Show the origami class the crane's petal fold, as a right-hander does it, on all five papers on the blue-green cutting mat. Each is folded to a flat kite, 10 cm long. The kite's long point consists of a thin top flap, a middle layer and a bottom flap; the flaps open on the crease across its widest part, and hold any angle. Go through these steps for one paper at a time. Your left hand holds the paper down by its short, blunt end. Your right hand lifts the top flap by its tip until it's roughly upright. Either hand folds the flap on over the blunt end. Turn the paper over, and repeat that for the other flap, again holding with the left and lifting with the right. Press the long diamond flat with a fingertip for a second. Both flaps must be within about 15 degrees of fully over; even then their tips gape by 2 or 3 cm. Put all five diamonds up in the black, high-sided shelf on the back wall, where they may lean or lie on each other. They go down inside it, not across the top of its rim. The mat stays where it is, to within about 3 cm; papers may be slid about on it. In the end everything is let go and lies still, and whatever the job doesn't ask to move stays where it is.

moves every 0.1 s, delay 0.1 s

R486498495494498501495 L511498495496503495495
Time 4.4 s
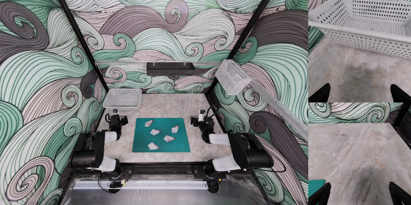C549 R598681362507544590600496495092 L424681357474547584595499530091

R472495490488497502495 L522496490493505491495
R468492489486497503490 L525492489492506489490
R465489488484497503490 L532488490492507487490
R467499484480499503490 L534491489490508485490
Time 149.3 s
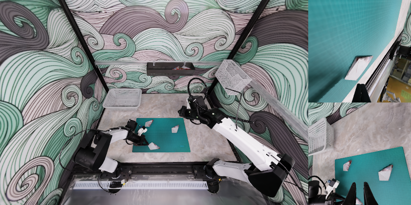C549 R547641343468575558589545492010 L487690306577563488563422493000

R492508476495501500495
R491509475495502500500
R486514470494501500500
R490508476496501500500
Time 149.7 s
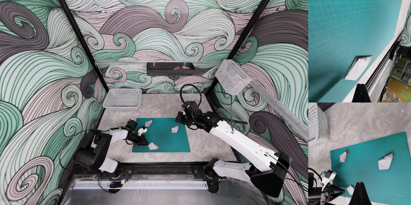C549 R542648335469581550590541489000 L487690306577563488563422493000

R491509478495502500500
R490510478494502500500
R485517473492501500500
R489514479494501500500
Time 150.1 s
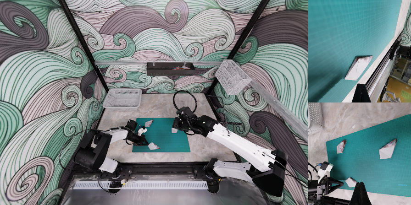C549 R538653326470585544591539488000 L487690306577563488563422493000

R489518480493501499500
R488520480492501499500
R483524475491500498500
R487518481493501499500
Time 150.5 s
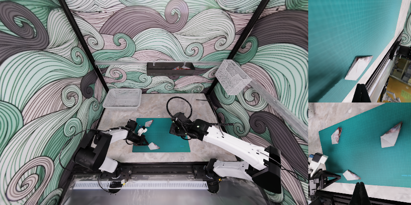C549 R534660318472589535592535485000 L487690306577563488563422493000

R486519481493501500500
R485520481492501501500
R480526477490500500500
R482519482492499501500
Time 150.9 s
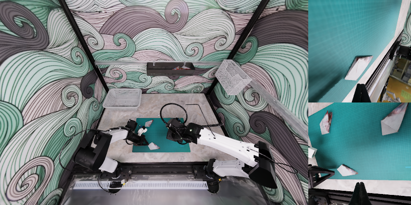C549 R531669311476593527594530483000 L487690306577563488563422493000

R482520483492500502500
R481521483492500503500
R479527480490499502500
R481522483491499502500
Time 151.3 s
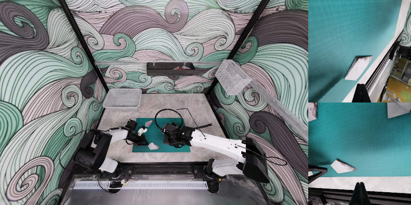C549 R527678306478596519595525482000 L487690306577563488563422493000

R483519488492499502500
R485515492494500503500
R486515493494499503500
R488513493494499502500
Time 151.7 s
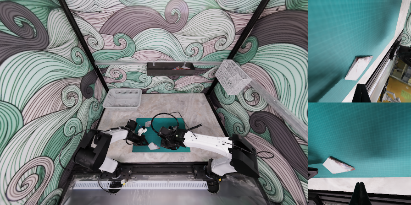C549 R523685302480597512595522480000 L487690306577563488563422493000

R489510494495499502500
R490507495496499502500
R490505495497499503500
R491505495497499502500
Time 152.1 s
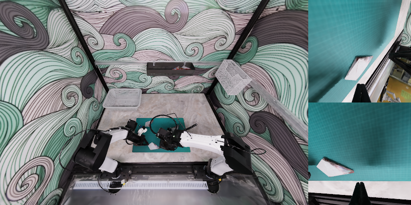C549 R522690301480598508596521480000 L487690306577563488563422493000

R492506495496499502500
R493506495496499501500
R493503496497499502500
R494500497498499502500
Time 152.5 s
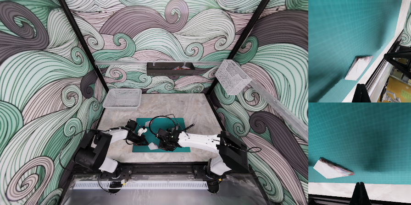C549 R521692300480598505596521479000 L487690306577563488563422493000

R495498497
R496498497
R497498497
R497498497
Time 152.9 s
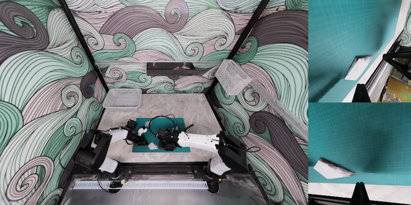C549 R520693300479598505596521480000 L487690306577563488563422493000

R497498497
R498498498
R498498499
R499498500
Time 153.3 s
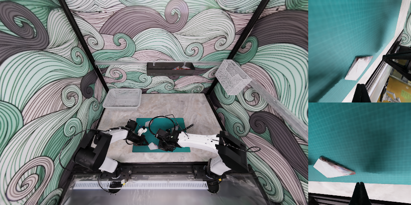C549 R520693300479598504596522480000 L487690306577563488563422493000

R499498501
R499498501
R499498501
R498498501
R498498501
R498498501
R498498501
hold
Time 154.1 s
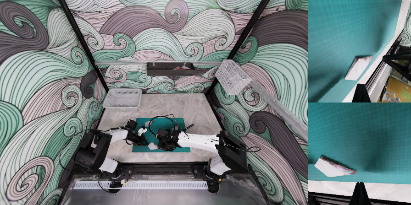C549 R519692300478598504595522480000 L487690306577563488563422493000

hold
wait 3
R500508500 L500504500
R499516499 L500508501
R500518499 L500512501
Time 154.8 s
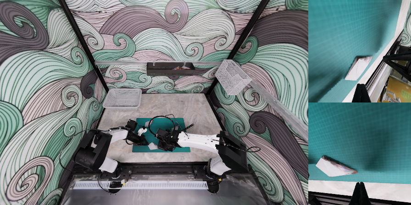C549 R519692300478597504595523480000 L487691306577563488563422493000

R502519498 L499514501
R504516498 L499515500
R503514499 L499516498
R504515498 L499516497
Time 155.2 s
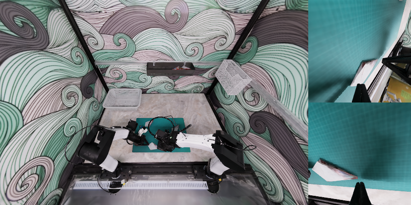C549 R518696300477597504595523480000 L487694307577563487563422494000

R504516498 L499516498
R504513498 L499511499
R503509498 L497510498
R501507499 L495510497501500503500
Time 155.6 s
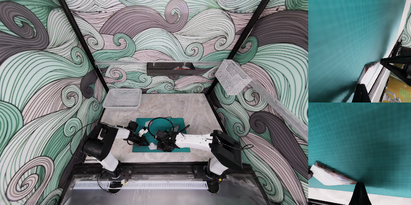C549 R518698300477597504595523480000 L488696307579560487560420494000

R498506500 L495510497500500504500
R495505501 L495510497500500504500
R493504502 L495510497500500504500
R493502502 L494510497500500504500
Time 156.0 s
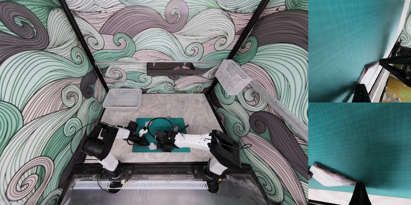C549 R517698300478598503595522480000 L489696307579560487559420493000

R492500502 L494509497500500504500
R492498502 L495509496500500505500
R491496502 L495509496500500505500
R490494503 L494509496500500505500
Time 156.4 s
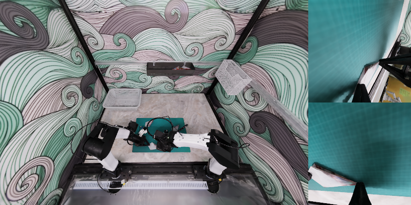C549 R517698300481598502596519479000 L489697307580559487559419493000

R490493503 L494509497500500505500
R489488504501500503500 L494509497499500505500
R488484504502500503500 L494509497499500505500
R488481504502500503500 L494509497499500505500
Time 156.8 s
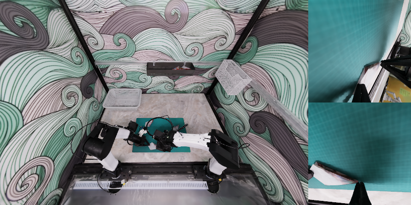C549 R517696299482598502596518479000 L489697307580559487559419493000

R489480504502499504500 L494509497499500505500
R495485503504499511500 L494509496499500505500
R501489502505499517500 L494509496499500505500
R507491501506500521500 L494509496499500505500
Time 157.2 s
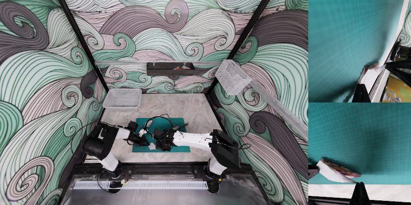C549 R517694299480598502596520479000 L489697307580559487558419492000

R508493502506499521500 L494509496499500505500
R504495505506499517500 L494509496499500505500
R498498506506499518500 L494509496499500505500
R495500506506499519500 L494509496499500505500
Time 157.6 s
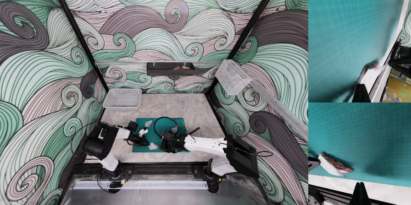C549 R521694298465593506591535479000 L489697307580559487558419492000

R495501505506499519500 L494509496499500505500
R494499506506499520500 L494509496499500505500
R491497507507498521500 L494509496499500505500
R491496508507499521500 L494509496499500505500
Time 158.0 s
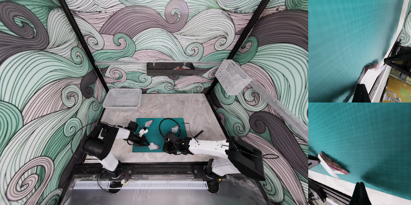C549 R522697297453588508585548479000 L489697307580559487558419492000

R491493507507498516500 L494509496499500505500
R490490507506498512500 L494509496499500505500
R491489506505499509500 L494509496499500505500
R495492505504499506500 L494509496499500505500
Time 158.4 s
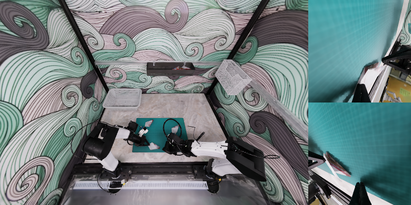C549 R520698298443581510579558481000 L489697307580559487558419492000

R498495503503499504500 L494509496499500505500
R500496503503499503500 L494509496499500505500
R501497502502499503500 L494509496499500505500
R500497502 L494509496499500505500
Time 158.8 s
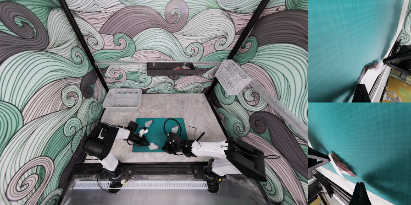C549 R520697299440579511577561483000 L489697307580559487558419492000

R499498501 L494509496499500505500
L494509496499500505500
L494509496499500505500
L494509496499500505500
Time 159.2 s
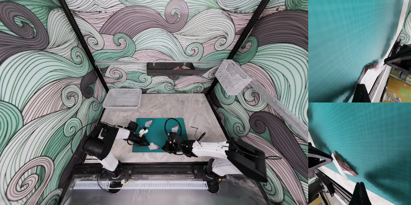C549 R519697299439578512576563484000 L489697307580559487558419492000

L494509496499500505500
R496499501 L494509496499500505500
R492498502 L494509496499500505500
R488498503 L494509496499500505500
R485498504 L494509496499500505500
R486500503 L494509496499500505500
R488502502 L494509496499500505500
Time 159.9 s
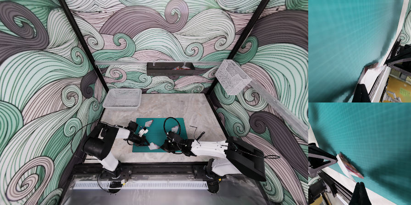C549 R517695301437577512576564485000 L489697307580559487558419492000

R489498502 L494509496499500505500
R489495502499502498500 L494509496499500505500
R485487502499502498500 L494509496499500505500
R482481503499502497500 L494509496499500505500
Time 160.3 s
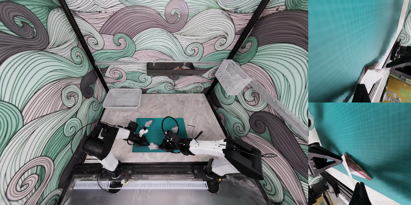C549 R513693301437577512575564485000 L489697307580559487558419492000

R475479506499502497500 L494509496499500505500
R472481507499502497500 L494509496499500505500
R469493507498503495500 L494509496499500505500
R468505506497503494500 L494509496499500505500
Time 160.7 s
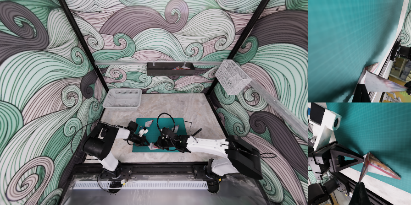C549 R504684303434574512573567487000 L489697307580559487558419492000

R469515506497503494500 L494509496499500505500
R471519507498503495500 L494509496499500505500
R482516505499503496500 L494509496499500505500
R490510503499503497500 L494509496499500505500
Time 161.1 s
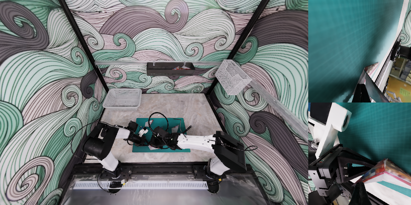C549 R494687305437577510576564486000 L489697307580559487558419492000

R509509499500503498500 L494509496499500505500
R524511496500503499500 L494509496499500505500
R531513494500503498500 L494509496499500505500
R526517496 L494509496499500505500
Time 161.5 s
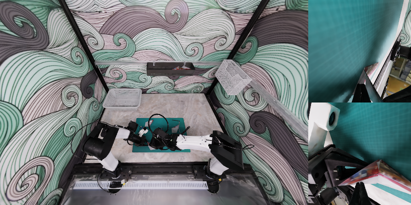C549 R498691303439579509577561484000 L489697307580559487558419492000

R515518501502502502500 L494509496499500505500
R507520503502501502500 L494509496499500505500
R502520503 L494509496499500505500
R497515504 L494509496499500505500
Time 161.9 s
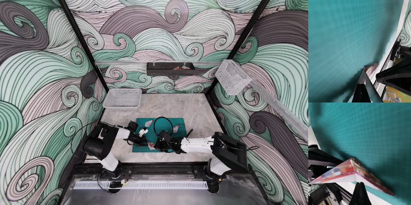C549 R504696302440579510577561483000 L489697307580559487558419492000

R497515503 L494509496499500505500
R500512502 L495501497499500505500
R501510502 L496494498499500505500
R501509501 L497487499500500505500
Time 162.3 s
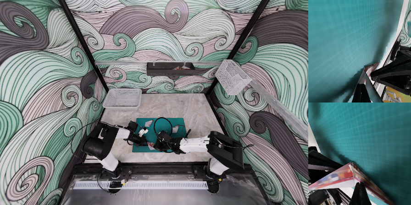C549 R503698302438578511576563484000 L489697307580559487559419493000

R502509501 L498481501500499505500
R503510500 L492473502
R503510500 L487469503
R503509500 L484470501
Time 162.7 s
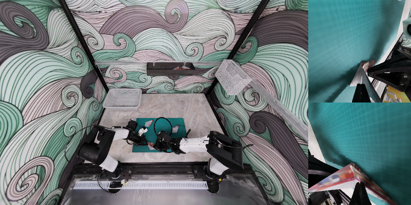C549 R503699303437577511576564484000 L487692307577563487563422493000

R503507500 L486478499
R504507499 L491480495499502500540
R504506498 L494480495499502499540
R504506498 L495478498501502499529
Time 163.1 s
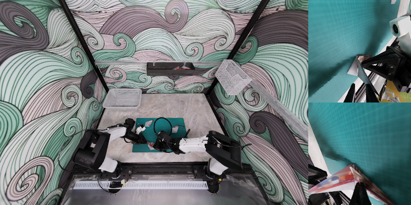C549 R502699303437577512575564485000 L484687307576563487563423494027

R504506498 L496478501502501499507
R504506498 L496480500
R504506499 L496481500
R504506498 L496482500
